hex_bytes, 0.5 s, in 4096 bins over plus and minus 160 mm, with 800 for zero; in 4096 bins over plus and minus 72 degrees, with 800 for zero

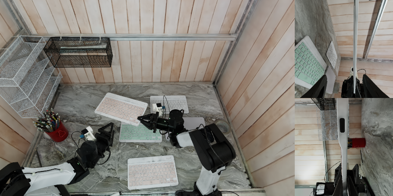R -36 722 451, -96 2 27, 1 100 -2, 5. L -174 738 405, 35 14 93, 9 -99 12, 60. Camera 908, 0 78 63, 100 0 0

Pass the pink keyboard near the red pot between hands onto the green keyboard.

800800800800800800FFF7F27B899A7FF8007FE5C0
